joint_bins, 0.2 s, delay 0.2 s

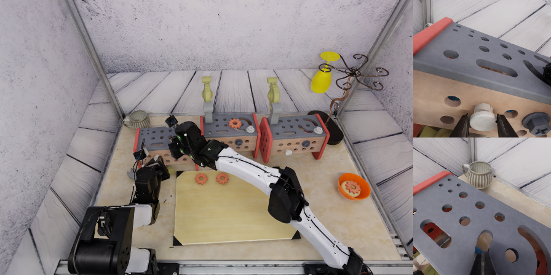R joints 55 147 139 -22 10 6, 434 246 174, 66 58 -48, 66 -75 0, 0. L joints -1 80 15 50 -6 -22, 371 312 126, 97 7 -24, 15 -93 33, 26. Camera -125 94 848, 65 2 -76, 1 -100 -2

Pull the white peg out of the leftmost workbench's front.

128 128 128 128 128 128 0 128 128 128 128 128 128 26
